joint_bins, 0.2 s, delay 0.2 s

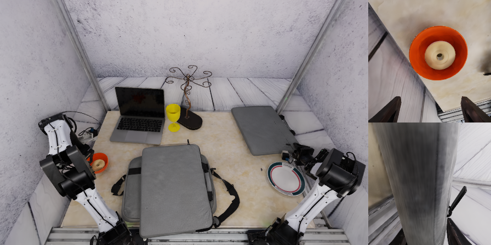R joints -43 123 57 35 -43 -111, 431 -555 40, 92 7 -38, 38 0 93, 40. L joints 35 114 104 -80 0 61, 304 527 139, -1 0 -100, -43 -90 0, 75. Camera -128 63 876, 66 0 -75, 0 -100 1

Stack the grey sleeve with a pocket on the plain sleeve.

129 119 128 121 130 131 0 128 128 128 128 128 128 214
